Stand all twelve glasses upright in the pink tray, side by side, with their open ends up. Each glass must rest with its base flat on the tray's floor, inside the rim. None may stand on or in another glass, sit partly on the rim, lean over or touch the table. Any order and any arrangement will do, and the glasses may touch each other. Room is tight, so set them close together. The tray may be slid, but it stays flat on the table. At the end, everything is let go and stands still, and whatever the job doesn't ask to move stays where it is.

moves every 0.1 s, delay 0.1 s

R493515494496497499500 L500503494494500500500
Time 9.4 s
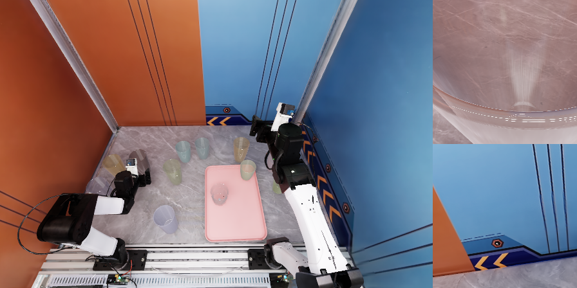C550 R544616378494510599597523503094 L398704378489538592599505510094

R486529487491494497500 L499507488488500501500
R473554472482485493500 L500486488488500501500
R462569458474477490500 L500463492490500500500
R460573450469472485500 L492448487492497499500
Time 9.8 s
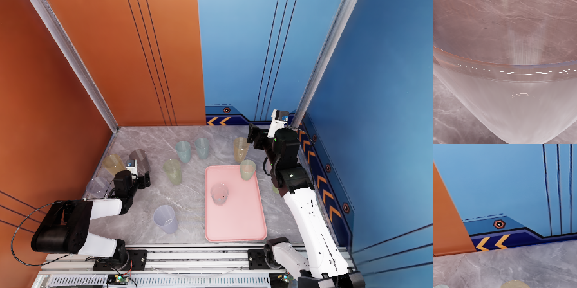C550 R540626374488520597597521508094 L398703375488546588599506510094

R462573448465469482500 L485448476490495498500
R466570450464469479500 L478468459483490497500
R469565450463469477500 L473482450477486495500
R466555455467471476500 L472491444473484492500
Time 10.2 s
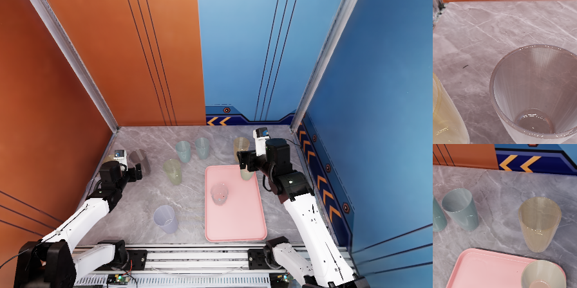C550 R529647361469554579595511530094 L394683370485548586599505514094

R466551459471473476500 L470493440470482491500
R463552461476477478500 L470490436469481489500
R464552464480482480500 L472486434470482487500
R474543468487487485500 L468479438476483487500
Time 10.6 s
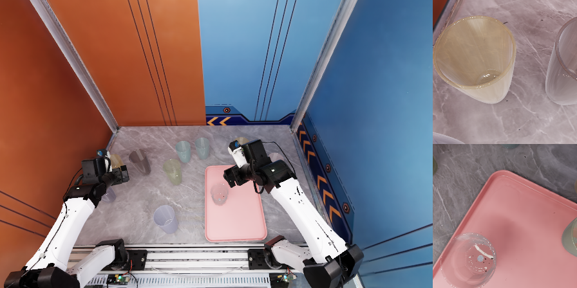C550 R512666347465582545581503558094 L382674354474570566594503534094

R484538472491492488500 L466475444483485487500
R498526482494498492500 L471481455489489490500
R503513491497502495500 L479486465494493494500
R504505497499503497500 L494495478496499496500
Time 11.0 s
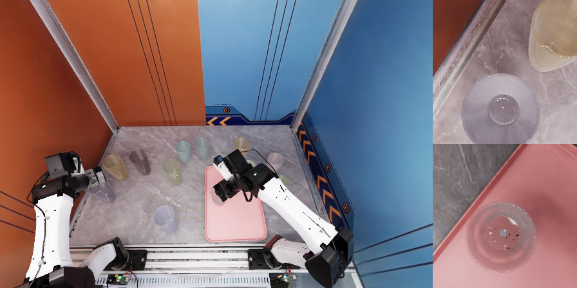C550 R507674341468587536576501565094 L370666341469578554586499551094

R504504498499502498500 L501496489498502498500
R504504497 L505494496500504499500
R504504497 L503492498
R503503498 L502491498
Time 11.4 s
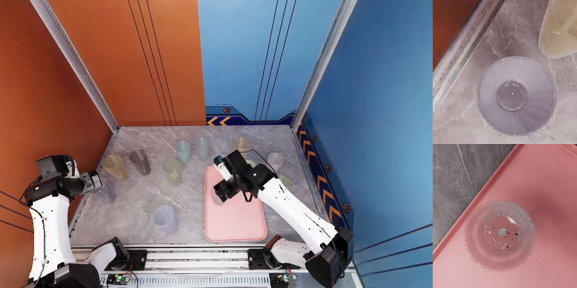C550 R508675341469588537577500564094 L369667337471581550585499552094

R503501498 L501491499
R502501498 L501492499
R501500498 L501495499
L501498499
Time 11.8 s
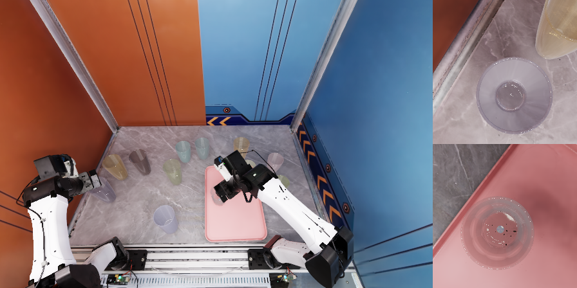C550 R508675340470588536577500563094 L369665337471581552586498550094

hold
hold
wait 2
R496502502502500502500
R493505505504501503500
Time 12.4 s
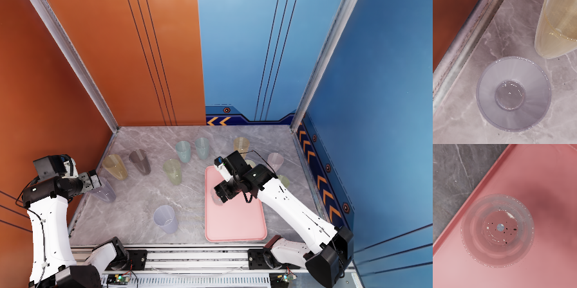C550 R509676340471589536577500563094 L369665337472581552586498550094

R490518506505501504500
R487528508506500505500
R486538510505500504500
R484541514505500504500
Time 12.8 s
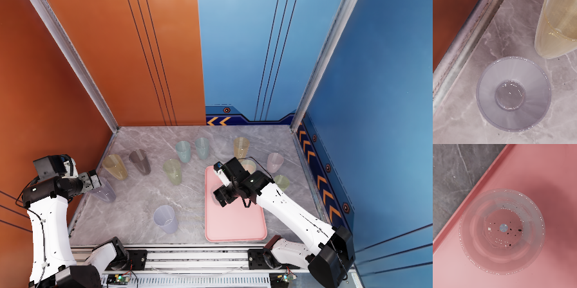C550 R508684339470588536577500564094 L369665337472581552586498550094

R482538519504500504500
R481538522503500502500
R480529523502500502500
R481521523502500501500
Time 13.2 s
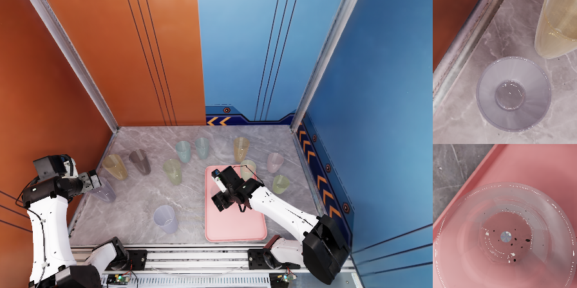C550 R505699341471589535577500564094 L369665337472581552586498550094

R482511522
R484506520502501501500
R487500516
R489495513503500503500
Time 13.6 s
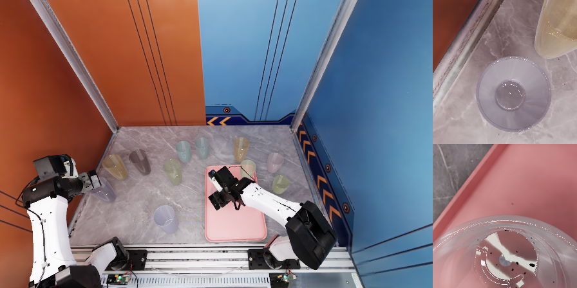C550 R502705344473590533577500564094 L369665337472581552586498550094

R491492511503500503500
R492493510503500503500
R493494509502500502500
R493494509502500502500
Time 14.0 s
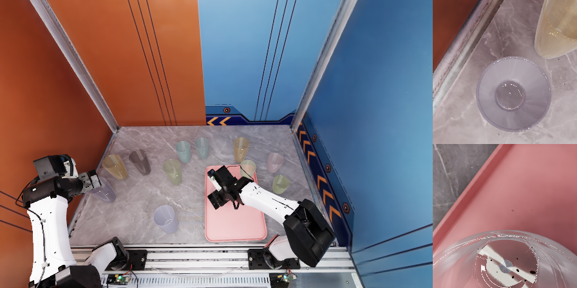C550 R501705345472590534577500564094 L369665337472581552586498550094

R494495508
R496498505
R499500502
hold
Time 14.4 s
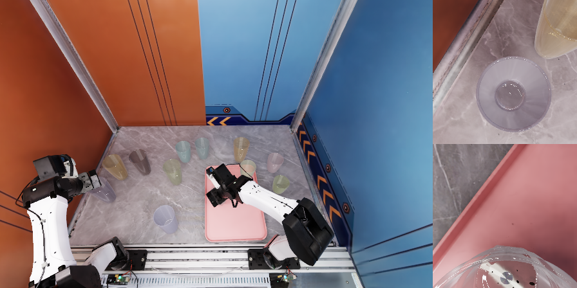C550 R499704347471589536577500564094 L369665337472581552586498550094

hold
hold
R500500500500500500472
R500500500500500500472
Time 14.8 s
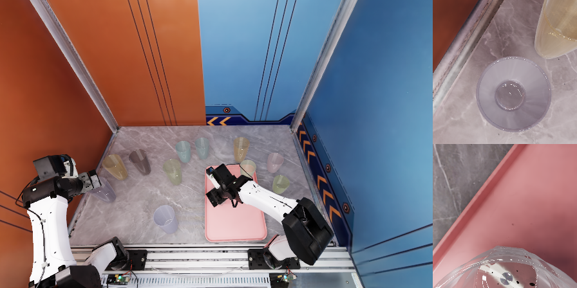C550 R499704347471589536577500564088 L369665337472581552586498550094

R500500499500500500485
R500500499500500500485
R500500499500500500485
R502501498499500500490
R504503496498500499490
R507496493496500497490
R510490489495500496490
R514472505498505499490
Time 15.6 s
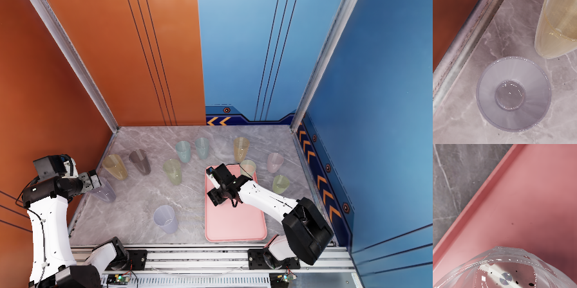C550 R500704347472589535577499564082 L369665337472581552586498550094

R517455524504510503490
R530465538505516504490
R541483540504519503490
R541504526500514500490
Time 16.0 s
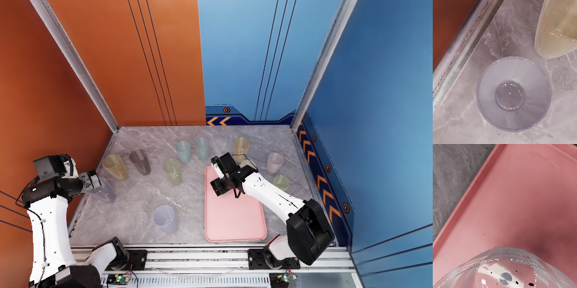C550 R506694356474588540584500554082 L369665337472581552586498550094

R532512516498508499490
R515511507498502499490
R506510501
R500507498
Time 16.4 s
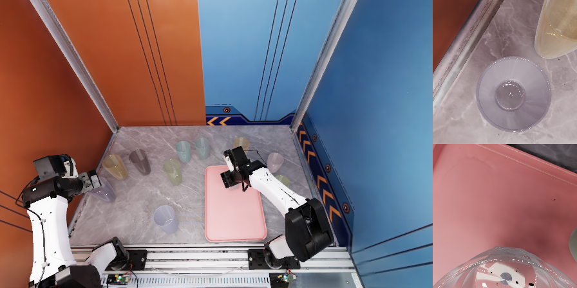C550 R516695362480588542590499544082 L369665337472581552586498550094

R500505498
R501505497
R501505497
R501505497
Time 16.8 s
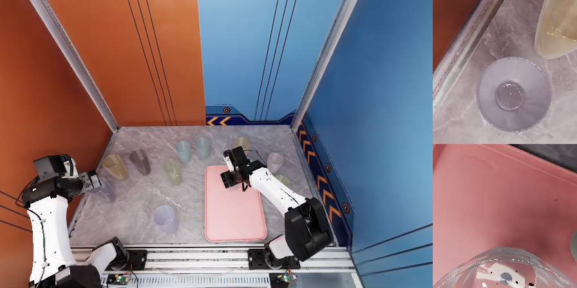C550 R516695362480588542590499544082 L369665337472581552586498550094

R501503498
hold
hold
hold
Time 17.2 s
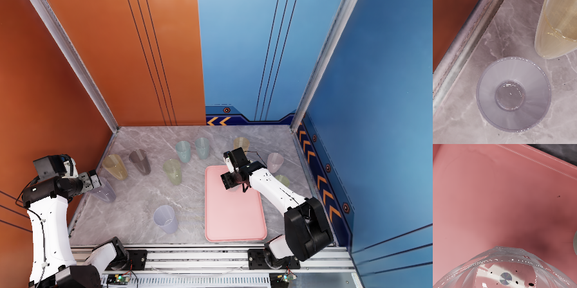C550 R516697362480589541589500545082 L369665337472581552586498550094

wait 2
R498501503501501500490 L499503502501499501500
R496502507502501501490 L499505504503498502500
R496508508 L500517507504498502500
R496515507 L501530508504499502500
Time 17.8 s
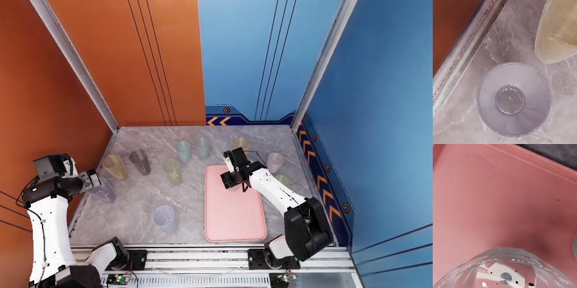C550 R515696363479588543589500545082 L369665338470579554586498551094

R499521502 L499543511503499501500
R501522498498500499490 L496548515
R500514499 L492545518501499501500
R499506502 L490541520500499501500
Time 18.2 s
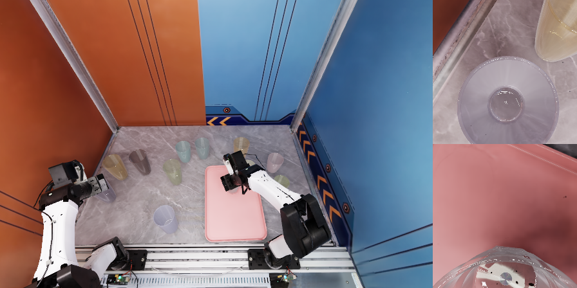C550 R516702362479589542589500545082 L370679340471579554586497550094

R498502503 L488531521500499500500
R499501502 L489525519500499500500
R499502501 L491517516499499500500
R499502501 L493514512
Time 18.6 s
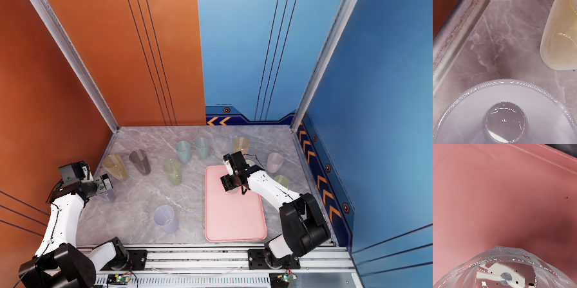C550 R515703363479588542589500545082 L366688347471580553586498550094

R500502501 L495510505
L497506502
L499503499
L500504498
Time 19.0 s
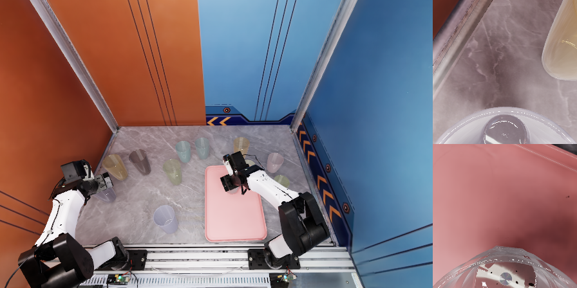C550 R515704363480589541589500545082 L365690350471580553586498550094

L500505497
L500505497
L501505497
L501505497
L501505497
L500504497
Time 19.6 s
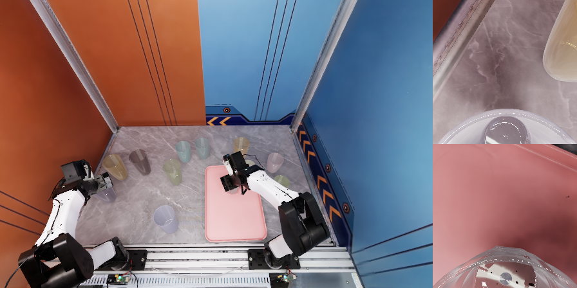C550 R515704363480589541589500545082 L365690349471580552586498551094

L500502498
hold
hold
hold
R501501498499500499514 L501500500499500499473
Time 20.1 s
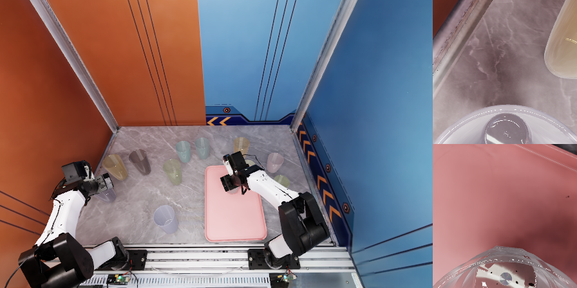C550 R515704363480589541589500545082 L365691349471580552586498551094

R502502495498500498512 L500500500499500499473
R505494489495501497510 L502502497498500499485
R509486483492502496500 L503505494496500498486
R511461484492505496500 L505494489494499497486
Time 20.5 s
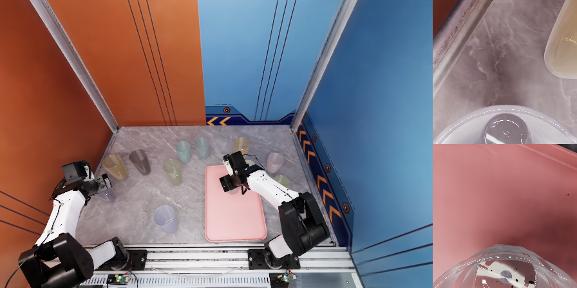C550 R516703362480589540589500545092 L365691349471580552586498551082

R512441486494508496500 L506483484492497496490
R524426499499515499500 L523465487494499497490
R538423508503520500500 L538449494500502501490
R564449510501526499500 L563455497504509502490
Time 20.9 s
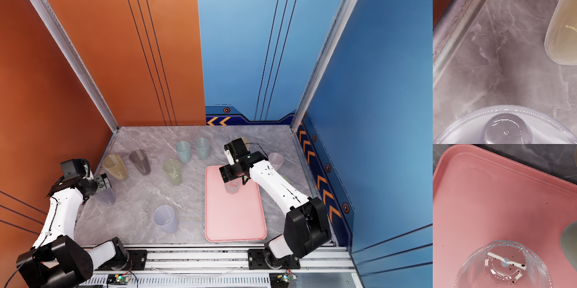C550 R517683365481589542592501538092 L369686347473584547586499551082

R579472510498530498500 L575468493504512502490
R587492506495530497500 L582484490502516500490
R586497507495528497500 L582490492501518500490
R580498510496523498500 L582491493502521500490
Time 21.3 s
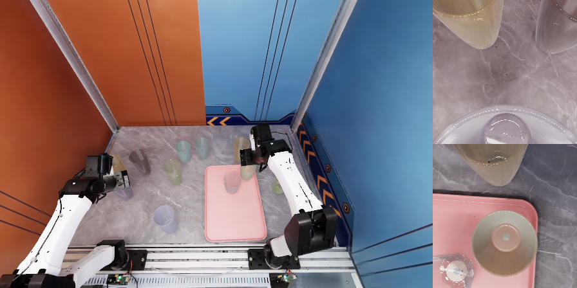C550 R542671373495587549600502508092 L397677347484581556596498530082

R575500512496518498500 L583489494503524500490
R559502508496512498500 L584487496504526499490
R543501505497506499500 L586486499504527499490
R521501500497501499500 L588486499504528498490
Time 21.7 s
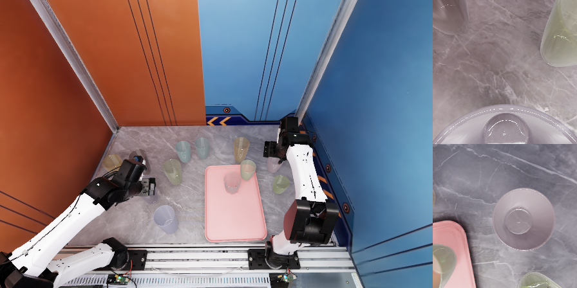C550 R568670378508588548599500483092 L426678344503582557600499496082

R505501498497499500500 L591485500505530497490
R497502496497498500500 L592484500505530496490
R496503495497498500500 L594484499505532496490
R496503495497498500500 L596485497504532496490
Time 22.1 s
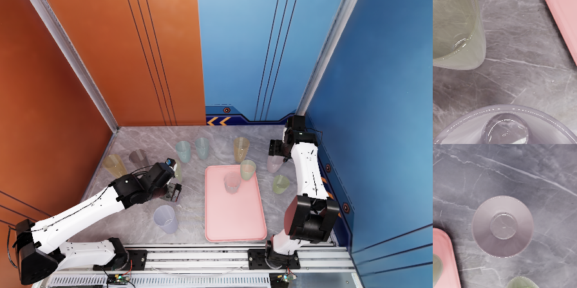C550 R572670379509587548598499482092 L454678342521583552593500464082

R496503495497498500500 L596487494503531497490
R497503495 L595488493502528497490
R497502497 L594488493501526497490
R498501499 L592488494501522497490
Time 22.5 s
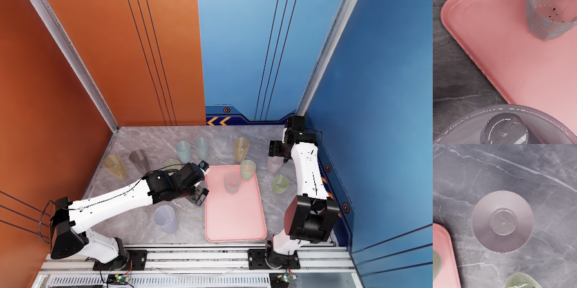C550 R572671378509588546598499482092 L484678340535583543578500438082

L590489494502519497490
L575489494502514497490
L560491494501510498490
L532492496501506499490
